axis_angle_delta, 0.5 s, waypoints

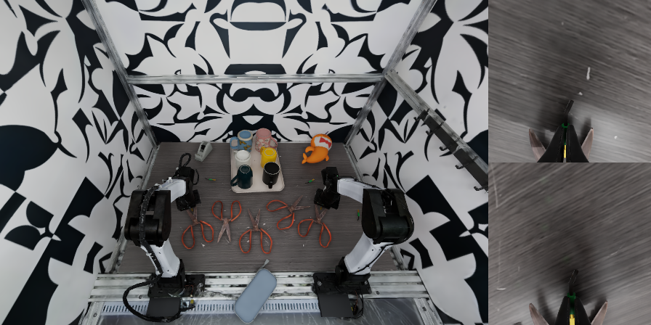R 327 -318 14, 15 -8 -99, -42 -91 1, 6. L 328 304 14, 15 5 -99, 34 -94 0, 6. Camera -126 69 901, 63 -2 -78, -1 -100 1

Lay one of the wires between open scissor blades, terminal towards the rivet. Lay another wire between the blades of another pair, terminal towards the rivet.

right position: -0.1 0.1 1.0; rotation: 0.73 -0.46 -0.51 0.7; gripper: 2.4
left position: 0.0 0.0 0.9; rotation: 0.35 -0.52 0.78 0.7; gripper: 1.8
